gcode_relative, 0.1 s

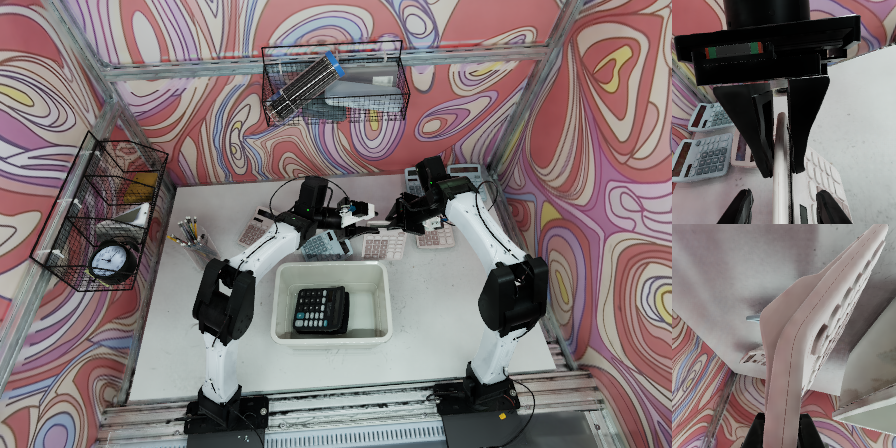R 403 -135 198, 23 56 -80, -97 7 -23, 12. L 398 -86 218, 5 -95 -31, -94 6 -34, 35. Camera -128 24 997, 56 -2 -83, -6 -100 -2

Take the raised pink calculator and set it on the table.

T1 G91 G1 X0.0 Y0.0 Z0.0 A0.1 B0.0 C0.1 S0.0
T2 G91 G1 X-2.9 Y12.7 Z1.8 A0.4 B0.3 C-0.2 S36.0
